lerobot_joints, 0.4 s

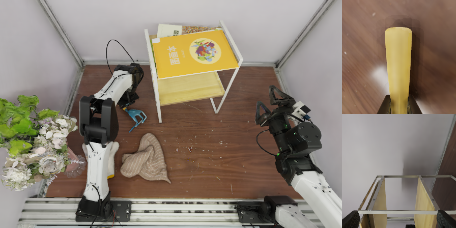R joints 2 56 26 31 -6 89, 355 -278 259, 99 13 -1, 0 -3 -100, 92. L joints -10 140 119 -74 -22 -51, 457 291 20, -3 38 -92, 64 -71 -31, 19. Camera 9 58 769, 47 0 -88, 1 -100 1
{"right_j1.pos": 1.8, "right_j2.pos": 55.8, "right_j3.pos": 25.6, "right_j4.pos": 31.1, "right_j5.pos": -5.7, "right_j6.pos": 89.1, "right_grip.pos": 99, "left_j1.pos": -10.4, "left_j2.pos": 139.9, "left_j3.pos": 118.8, "left_j4.pos": -74.4, "left_j5.pos": -21.8, "left_j6.pos": -51.2, "left_grip.pos": 20}

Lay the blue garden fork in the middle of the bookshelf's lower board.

{"right_j1.pos": 1.9, "right_j2.pos": 54.6, "right_j3.pos": 25.1, "right_j4.pos": 33.2, "right_j5.pos": -5.6, "right_j6.pos": 90.1, "right_grip.pos": 98, "left_j1.pos": -11.9, "left_j2.pos": 128.0, "left_j3.pos": 115.3, "left_j4.pos": -80.1, "left_j5.pos": -21.6, "left_j6.pos": -47.1, "left_grip.pos": 0}
